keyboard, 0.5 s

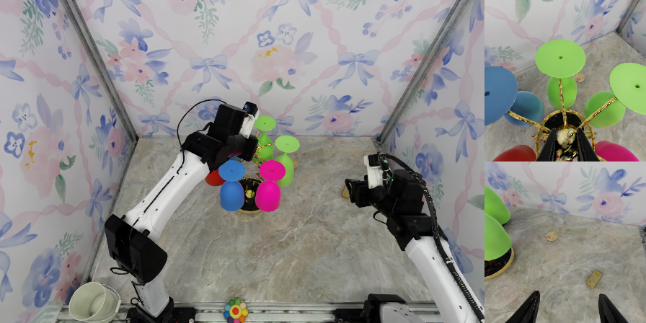R 344 655 447, -17 49 86, 98 0 19, 60. L 20 580 538, 42 62 66, 85 -2 -52, 20. Camera 902, -1 78 62, 100 1 0

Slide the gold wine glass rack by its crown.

L> a10 r11 s13 k3 j1 x20
